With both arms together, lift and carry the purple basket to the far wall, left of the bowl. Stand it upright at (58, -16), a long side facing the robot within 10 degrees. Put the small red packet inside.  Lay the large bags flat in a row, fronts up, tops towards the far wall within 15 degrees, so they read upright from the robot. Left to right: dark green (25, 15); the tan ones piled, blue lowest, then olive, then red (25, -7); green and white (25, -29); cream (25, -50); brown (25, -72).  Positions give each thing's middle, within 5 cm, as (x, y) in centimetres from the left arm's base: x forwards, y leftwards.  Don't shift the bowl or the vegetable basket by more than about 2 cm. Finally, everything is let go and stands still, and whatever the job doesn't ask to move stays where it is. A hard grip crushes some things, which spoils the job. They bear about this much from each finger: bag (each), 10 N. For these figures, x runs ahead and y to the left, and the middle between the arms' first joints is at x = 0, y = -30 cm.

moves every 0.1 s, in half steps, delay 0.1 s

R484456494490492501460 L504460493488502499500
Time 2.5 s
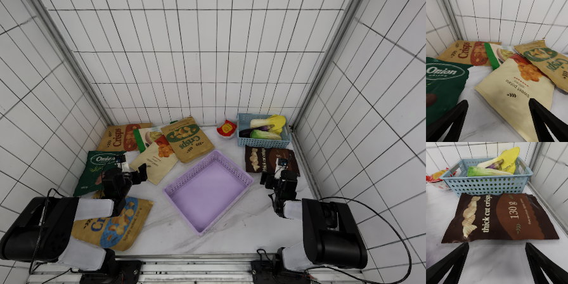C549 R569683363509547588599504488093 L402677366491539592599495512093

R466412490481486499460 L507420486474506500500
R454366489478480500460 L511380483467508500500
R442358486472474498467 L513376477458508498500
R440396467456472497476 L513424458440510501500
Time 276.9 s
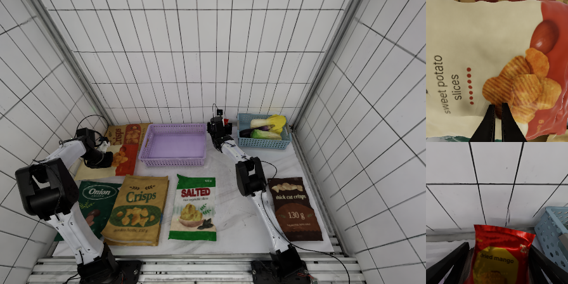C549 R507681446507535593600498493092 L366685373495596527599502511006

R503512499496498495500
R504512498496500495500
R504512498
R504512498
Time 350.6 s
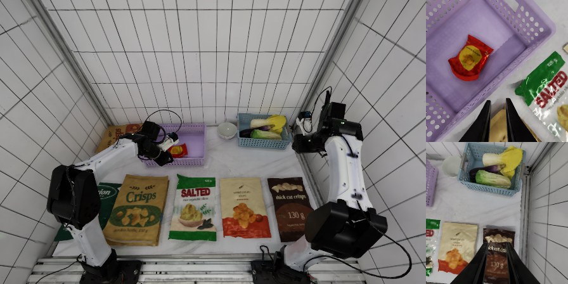C549 R581636364496586551600501508032 L442673374530590533576499434020

L413472562514458493500
L412474564513458494500
L415478563513458494500
L413480567514458497500
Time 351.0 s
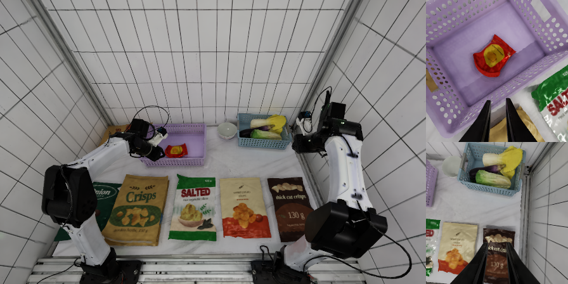C549 R581636364496586551600501508032 L430671381526587541586499449020

L409482572514456497500
L408482573513456499500
L408480573514456500500
L406480572514456500500
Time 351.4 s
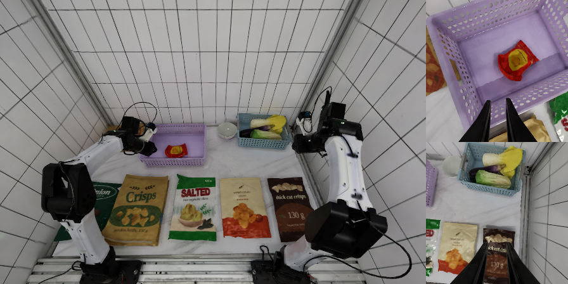C549 R581636364496586551600501508032 L420672388520586547593499463020

L406480570514456500500
L403484570514458500500
L401488569513460502500
L400490568513462502500
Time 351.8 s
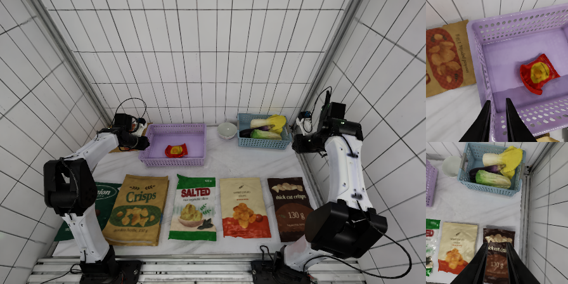C549 R581636364496586551600501508032 L408672396512584553598498480020

L425488551511470502500
L426494550511476502500
L424498550509480504500
L410506560511482502500
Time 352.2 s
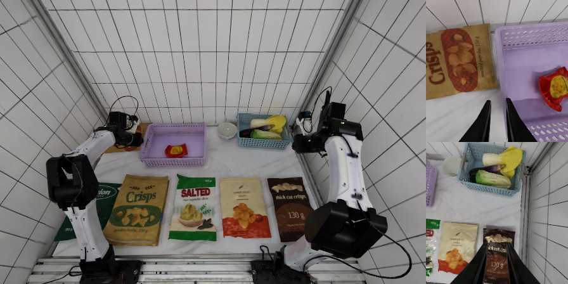C549 R581636364496586551600501508032 L399674403506583556600499491020

L420504548508484503500
L421506546508486503500
L423504547508488503500
L419506554508490503500
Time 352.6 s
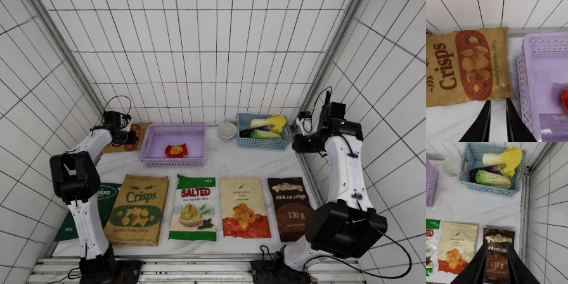C549 R581636364496586551600501508032 L387677411502581558600499498020

L427508541505490503500
L435512529503492502500
L448510523502494501500
L453504527
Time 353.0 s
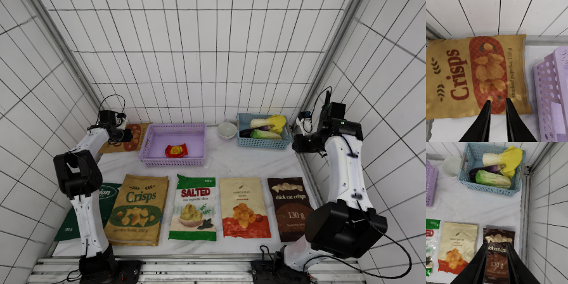C549 R581636364496586551600501508032 L379681416499581559600500502020

L455502525
L457502517502496501500
L462502513
L465502510
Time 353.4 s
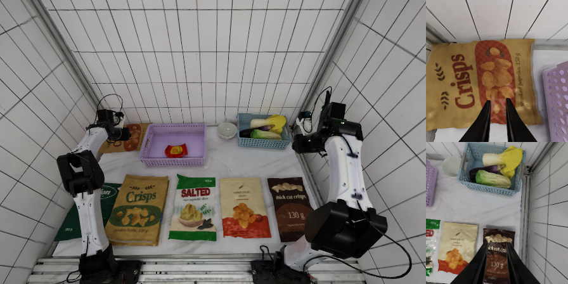C549 R581636364496586551600501508032 L374682420499580560600500503020

L467500510502496501500
L467500510
L467502510
L470498509
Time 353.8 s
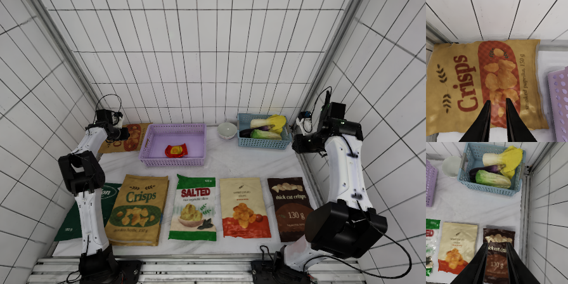C549 R581636364496586551600501508032 L372683421498580560600500503020

L475498505
L479496503
L481494504
L481494504
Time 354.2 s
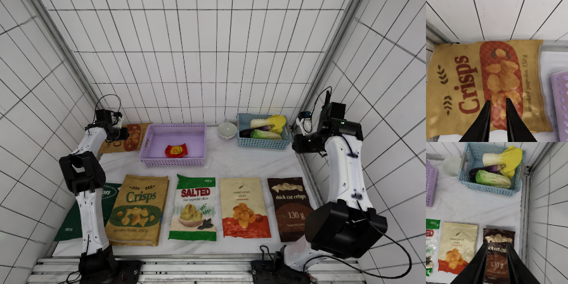C549 R581636364496586551600501508032 L371684422498580559600500503020

L481494504
L482496502
L487498501
L494498501
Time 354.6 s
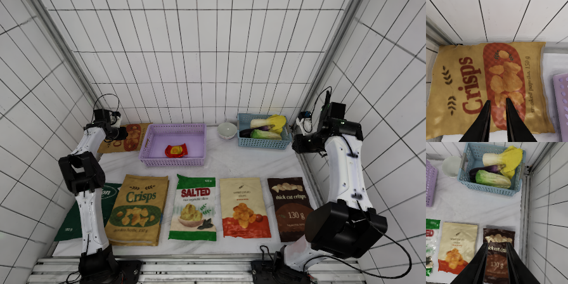C549 R581636364496586551600501508032 L369683422498580560600500504020

hold
hold
hold
L529502488497500501500
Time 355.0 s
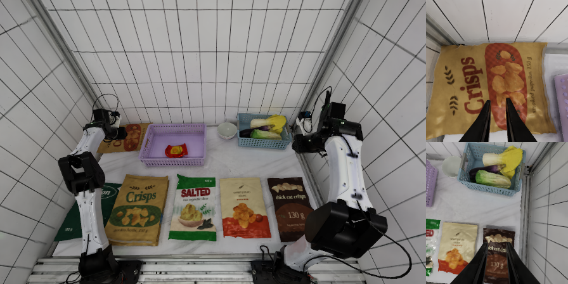C549 R581636364496586551600501508032 L368683422497580560600500504020

L558504478
L561502473497500501500
L576468479503502502500
L578432491514500504500
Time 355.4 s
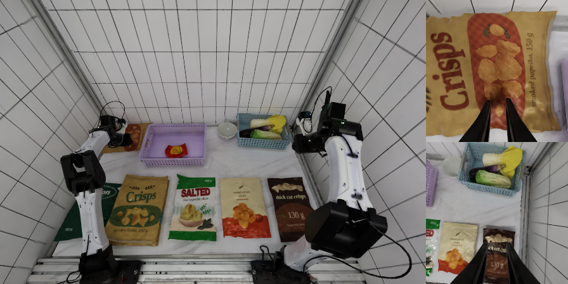C549 R581636364496586551600501508032 L375693416501585552600498502020

L559424494516498506500
L563434489514498504500
L565450485509496504500
L557462480508496503500
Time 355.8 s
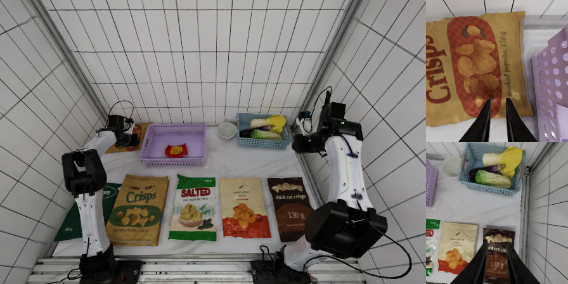C549 R581636364496586551600501508032 L387690413502585553600499499020

L548458493508494503500
L532454502511494502500
L524450507512492503500
L526450505512492503500
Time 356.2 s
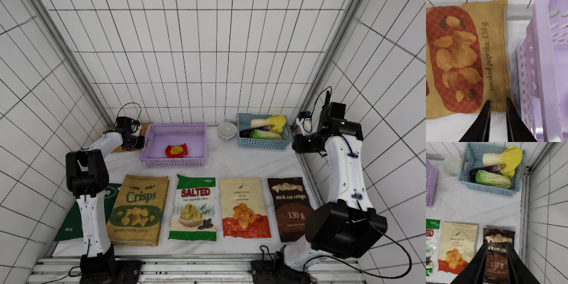C549 R581636364496586551600501508032 L394691411502586552600499498020

L533450505511494502500
L538452504512496501500
L529454503510496499500
L518454502510494499500
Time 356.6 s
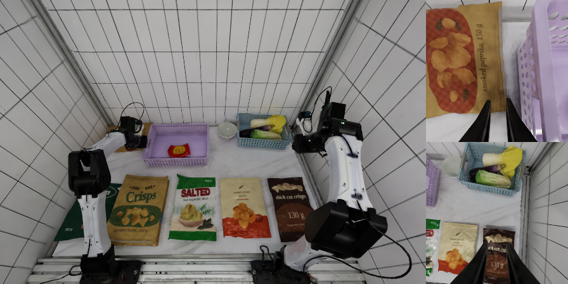C549 R581636364496586551600501508032 L398690411501585552600500499020

L508454503509494501500
L505454503511494502500
L479450506511496502500
L455446511511496502500
